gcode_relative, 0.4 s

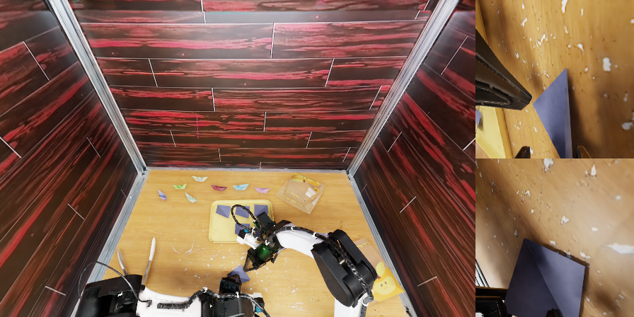R 204 -13 33, -36 61 -71, 47 -54 -70, 0. L 157 23 40, 70 -26 -67, -67 11 -74, 27. Camera -57 -1 888, 70 4 -71, 4 -100 -1

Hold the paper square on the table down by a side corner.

T1 G91 G1 X-1.4 Y-0.5 Z-0.7 A-0.1 B0.1 C0.0 S0.0
T2 G91 G1 X0.0 Y0.0 Z0.0 A0.0 B0.0 C0.0 S27.5
